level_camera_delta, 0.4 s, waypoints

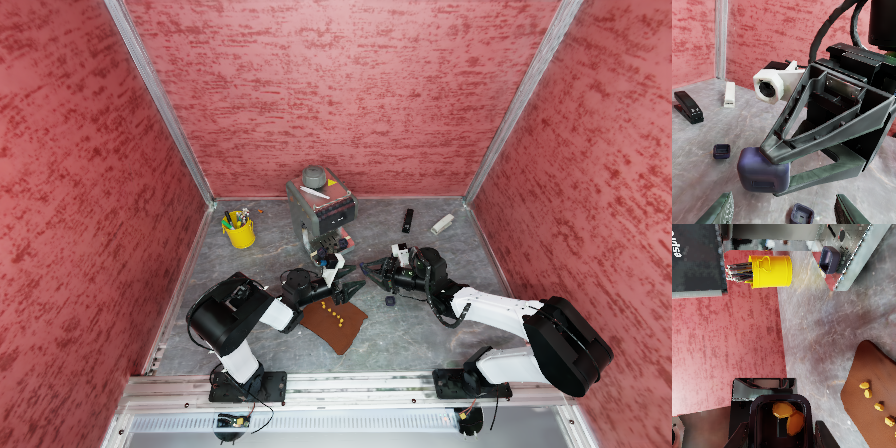R 103 699 411, -87 30 39, 29 95 -8, 30. L 67 705 394, 92 3 39, 39 -17 -91, 54. Camera 870, 1 77 64, 100 -1 0

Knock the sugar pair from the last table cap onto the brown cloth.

R497499497500500500489 L500500501500499499501
